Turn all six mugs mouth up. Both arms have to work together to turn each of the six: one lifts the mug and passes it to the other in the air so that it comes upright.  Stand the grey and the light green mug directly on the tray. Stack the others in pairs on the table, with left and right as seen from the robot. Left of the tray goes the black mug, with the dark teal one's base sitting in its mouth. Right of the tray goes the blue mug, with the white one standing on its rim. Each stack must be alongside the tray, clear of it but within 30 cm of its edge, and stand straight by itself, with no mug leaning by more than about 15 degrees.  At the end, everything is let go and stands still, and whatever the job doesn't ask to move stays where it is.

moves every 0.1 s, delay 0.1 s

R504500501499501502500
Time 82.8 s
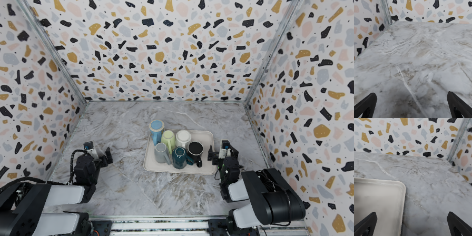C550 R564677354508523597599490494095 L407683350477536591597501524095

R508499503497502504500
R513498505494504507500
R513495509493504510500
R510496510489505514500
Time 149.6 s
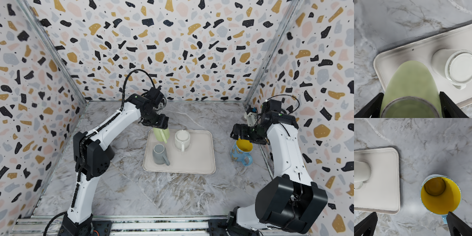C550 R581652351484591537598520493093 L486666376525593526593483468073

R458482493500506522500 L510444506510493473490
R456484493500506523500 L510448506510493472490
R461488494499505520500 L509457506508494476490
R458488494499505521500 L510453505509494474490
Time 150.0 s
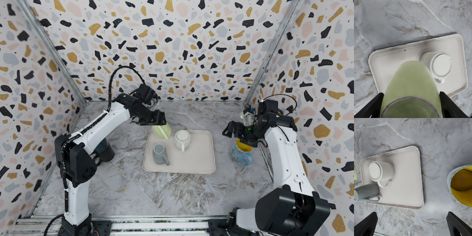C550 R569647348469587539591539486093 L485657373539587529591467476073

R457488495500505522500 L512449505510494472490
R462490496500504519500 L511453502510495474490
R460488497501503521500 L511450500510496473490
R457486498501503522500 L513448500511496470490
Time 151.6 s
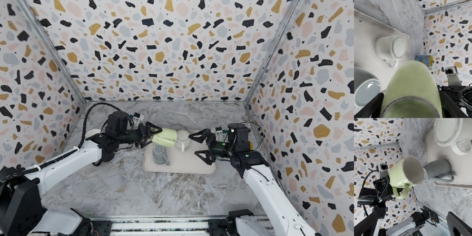C550 R523644336418541540530590469093 L487650352583542537543410506073

R482476503503497519500 L505453494511502472490
R482482499501496518500 L502459491511502473490
R485484499502497514500 L502459494511503478490
R487481500503496512500 L502456496513503480490
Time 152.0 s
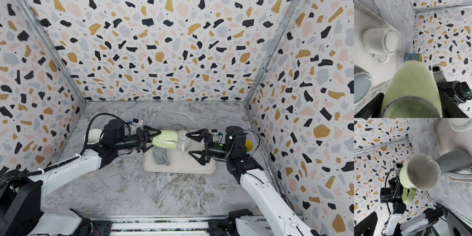C550 R518642335412528538515593466093 L487651348588529537527404511073

R488481499503495510500 L501455497513503481490
R488483498502495510500 L499460496513503481490
R487487498501494509500 L498465495511503482490
R487490498500494509500 L498466495511503482490
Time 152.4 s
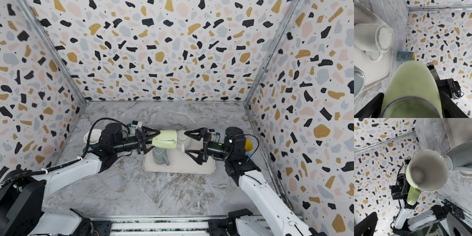C550 R516638335409520536506594465093 L487649347591520537516402513073

R488491499500494508500 L499466495511503484490
R491492499501496506500 L500468497512503487490
R494492500502497503500 L500470499512502489490
R496493500503498502500 L500472500512502491490
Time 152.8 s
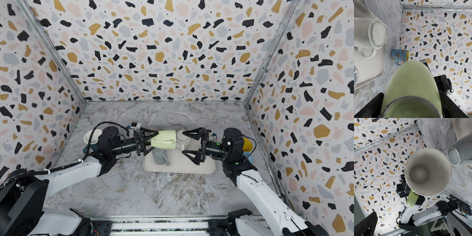C550 R513637334407515533502593462093 L487647346592512536508401513073

R496495500503498501500 L500475501512502493490
R496495500504498501500 L500477501511502494490
R496495500504498501500 L499478501511501494490
R497496501503498501500 L500478501511501494490
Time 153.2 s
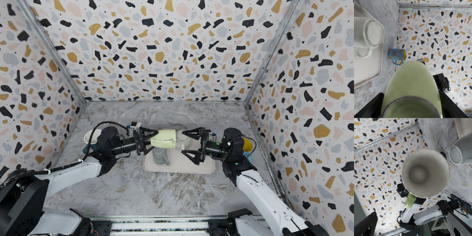C550 R513636334406514532501593463093 L487646346593509536505401512073

R498498501 L500480501510501495490
L500484501508500496490
L500488501506500497490
L500491501504500498490
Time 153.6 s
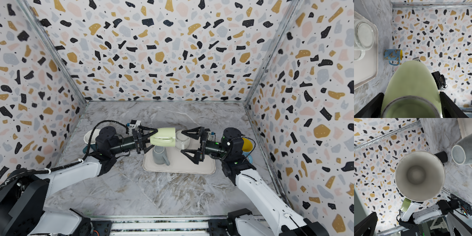C550 R512636334406513531501594465093 L487642346594504535502400506073

L500495501503500499490
L500498501
hold
hold
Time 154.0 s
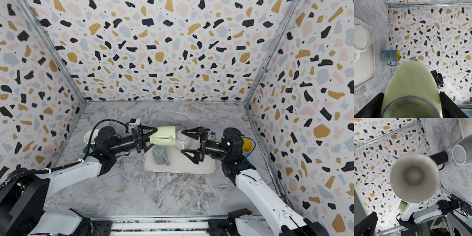C550 R512636334406512531501594465093 L487641346594501535500400503073

hold
R490501501
R480501502
R472503507
R472502514502504500500
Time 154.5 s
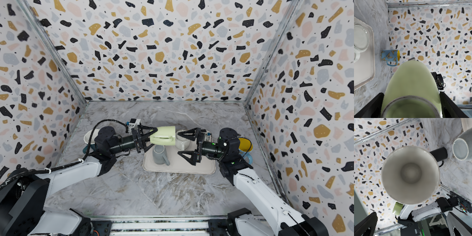C550 R507637333404513527503593463093 L487641346594501535500400503073

R476502525503506500500
R480500531504507501500
R488500537504507501500
R493500538505506501500
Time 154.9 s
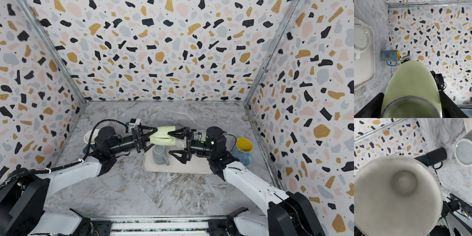C550 R498641337405515526504592462093 L487641346594502535501400503073

R498499528504505501500
R501497518503505501500 L501498499
R503494509503504501500 L501497498
R504494508503504500500 L501497499
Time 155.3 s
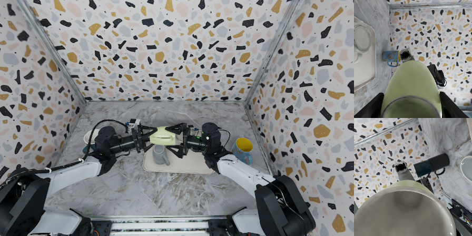C550 R496642343405514527503593463093 L487641346593502536501400503073

R504495508502504500500 L501497499
R504495508502504500500 L501497499
R503495507502503500460 L500497499
R503496505502502500460 L500498499
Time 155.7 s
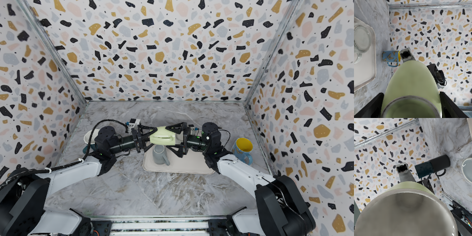C550 R496642344405513529502593464087 L487641346593502536501400503073

R502499502501501500460 L500498499
R502499502501501500460 L500498499
R502499502501501500460 L500498499
R502499502 L500498499500500499523
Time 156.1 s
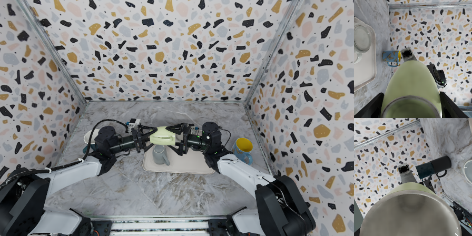C550 R496641345405513530502593465081 L487641346593502535501400503073

R502499502 L500498499500500499523
R501499502 L500498499500500499520
R498497498 L499505499
R498497498 L499506499497500501500
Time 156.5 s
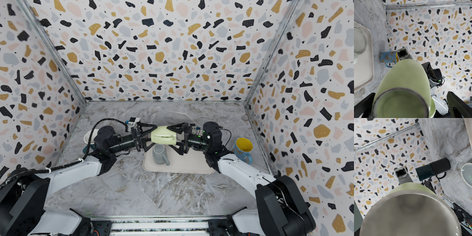C550 R498642346406514532502593464081 L487639346593500535500400500094

R498497498 L499506499497500501500
R498497498 L500506499497500501500
R509497498 L488506499497500501500
R519497499 L476506499
R520500498502500496490 L465507490
R515503494502500491490 L461511483497500502500
R506504488502497489490 L470516479496501502500
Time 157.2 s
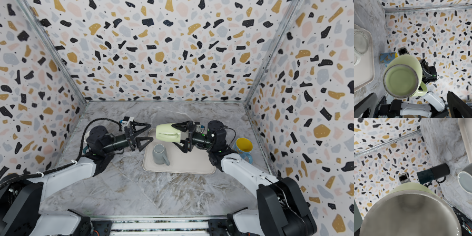C550 R503642348408515536502594466081 L479637346593498537498400499094

R504506489502497484490 L479518475495502502500
R506506492504498480490 L485520472494502502500
R510509492504499476490 L489520474494502502500
R513513490504498474490 L491517478494501502500
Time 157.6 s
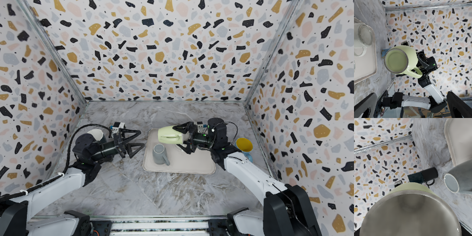C550 R505644348411528537517593468081 L471638337593497536498400497094

R516518488502497473490 L494517489494500502500
R518520487501496472490 L496518496493499502500
R519521486501494472490 L498519501493499502500
R521521487501494472490 L498518502493499502500
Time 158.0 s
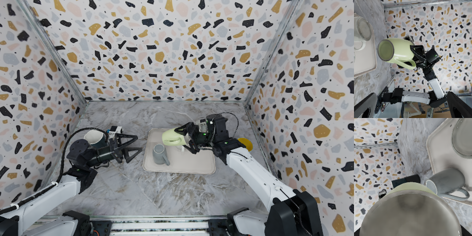C550 R510648347422549538541587473081 L470637333594497535498400496094

R522522487500493473490 L498518502493499502500
R524525488499493472490 L498517503493499502500
R525527488498493472490 L499516503494499502500
R527527489498493472490 L500512502495500502500
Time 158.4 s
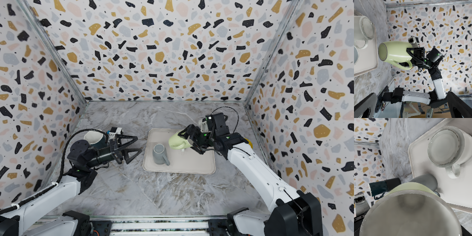C550 R516651346434564538561576478081 L470639333593498535498400498094

R528526489498493473490 L500508502497500501500
R528525490498493473490 L500504501
R528524491498493473490
R528523491498493473490
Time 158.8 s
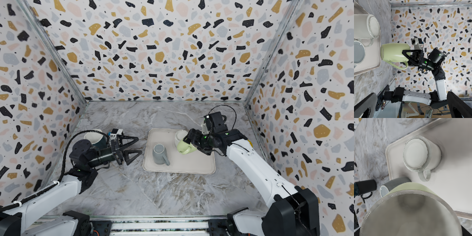C550 R525659346454581536582554483081 L470642333593501536499400504094

R528522492498493473490 L500498500
R527521492498493473490 L500498500
R520516492498494480490 L500498500
R518514492498495482490 L500498500
